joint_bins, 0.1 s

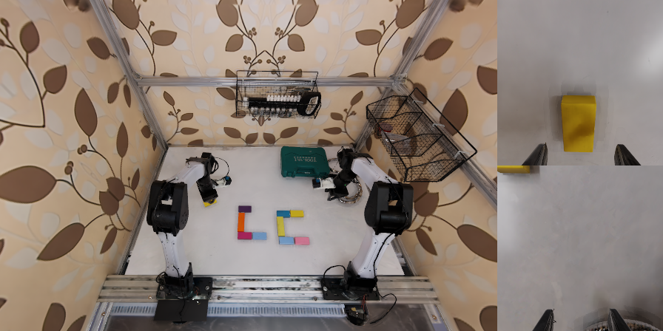R joints -4 113 88 -66 -11 -94, 369 -299 72, 0 20 -98, 100 -1 0, 40. L joints -8 113 83 -59 0 56, 368 255 52, 2 -1 -100, -90 -44 -2, 52. Camera -127 59 889, 63 1 -77, 1 -100 -1

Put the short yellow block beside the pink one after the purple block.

128 128 128 128 128 128 109 128 128 128 128 128 128 143
